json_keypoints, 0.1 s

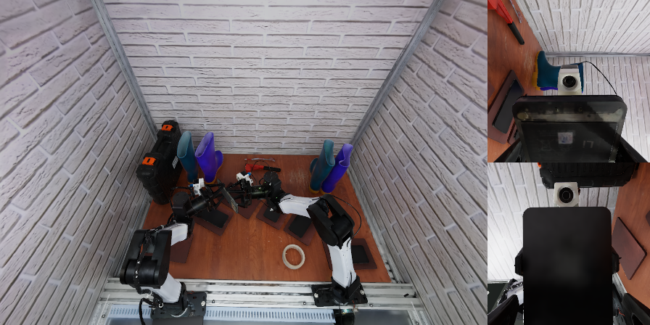R 354 102 204, -8 100 -2, -2 -2 -100, 92. L 379 136 205, 53 -85 -2, 2 -1 100, 73. Camera -78 74 936, 64 -4 -77, -6 -100 1
{"right": {"points": [363.9, -17.7, 205.7, 355.2, 102.9, 260.0, 353.1, 100.9, 147.5]}, "left": {"points": [314.9, 237.1, 206.8, 379.7, 135.1, 251.2, 377.8, 136.0, 158.0]}}

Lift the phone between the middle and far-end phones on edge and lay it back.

{"right": {"points": [364.3, -28.1, 207.7, 355.6, 92.5, 262.7, 353.5, 90.5, 149.0]}, "left": {"points": [314.5, 238.3, 207.3, 377.5, 135.6, 245.9, 376.1, 136.0, 165.4]}}
